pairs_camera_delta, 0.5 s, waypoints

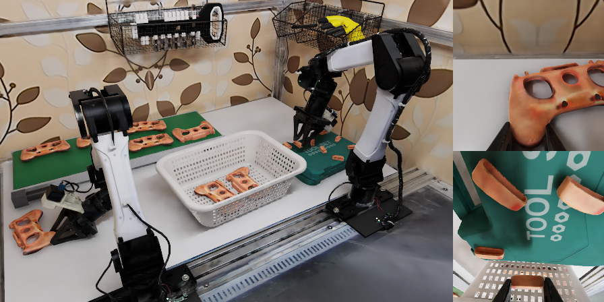R 226 -34 1072, -33 88 35, 52 48 -71, 30. L -417 206 859, -79 58 -16, -48 -45 75, 28. Camera 634, -1 -85 -52

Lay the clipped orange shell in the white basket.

R: position x=-12 y=-21 z=-4 rotation rx=+3.2 ry=+0.7 rz=+0.6 grip=-30 | L: position x=+2 y=-59 z=-32 rotation rx=-1.0 ry=+4.0 rz=-2.6 grip=-28
